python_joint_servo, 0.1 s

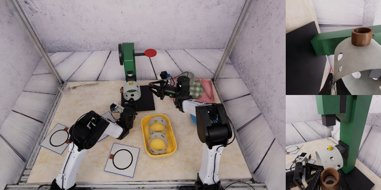R joints 9 115 71 37 -58 -2, 493 -94 224, 44 90 -6, 90 -44 -4, 27. L joints -40 134 67 58 -35 -88, 497 24 94, 99 -8 -8, 7 -16 98, 5. Camera -133 -49 875, 65 0 -76, -2 -100 -2
right.servo_j([0.160, 2.001, 1.233, 0.642, -1.013, -0.043])
right.gripper.move(0.027)
left.servo_j([-0.701, 2.336, 1.172, 1.006, -0.607, -1.539])
left.gripper.move(0.005)

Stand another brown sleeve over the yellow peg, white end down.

right.servo_j([0.200, 2.035, 1.285, 0.709, -0.984, -0.012])
right.gripper.move(0.011)
left.servo_j([-0.695, 2.340, 1.175, 1.008, -0.592, -1.528])
left.gripper.move(0.000)
